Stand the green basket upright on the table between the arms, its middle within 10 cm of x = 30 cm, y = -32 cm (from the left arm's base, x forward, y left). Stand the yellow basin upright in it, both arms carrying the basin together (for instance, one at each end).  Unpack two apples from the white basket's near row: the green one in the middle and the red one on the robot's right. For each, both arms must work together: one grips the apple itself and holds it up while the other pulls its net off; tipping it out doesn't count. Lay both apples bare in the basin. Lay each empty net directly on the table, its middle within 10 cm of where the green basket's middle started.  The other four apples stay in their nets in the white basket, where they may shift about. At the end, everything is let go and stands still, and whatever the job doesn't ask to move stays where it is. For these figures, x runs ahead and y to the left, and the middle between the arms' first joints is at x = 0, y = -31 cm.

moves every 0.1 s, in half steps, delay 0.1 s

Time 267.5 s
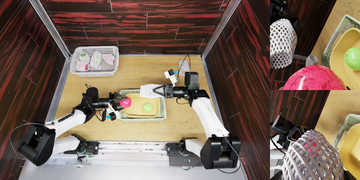C561 R522666340405525520530589535066 L485681329597519512487591461058

R551532529504518485500 L499524507480486529500
R555532534506520484500 L497530508477484531500
R545530526501518488500 L498520505483488525500
R553530533504520485500 L497520508481486526500
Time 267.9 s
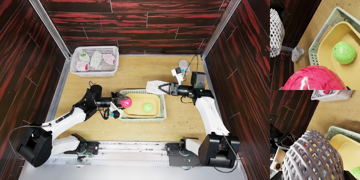C561 R531668346410528533540582540066 L485684331593533515478584450058

R554534537508522483500 L497526508477484531500
R546534529503518488500 L498520505481488526500
R553538533504522485500 L499524507478486528500
R558544535504522485500 L496534506471484533500
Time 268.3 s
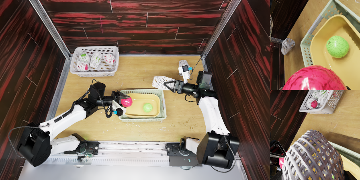C561 R539668353416530546550574544066 L486685332588545518472577443058

R547546527499520487500 L497530503475488527500
R554548530500522487500 L496528506473486528500
R560548534502524486500 L495532504470484531500
R550546528499520489500 L498524501476488524500
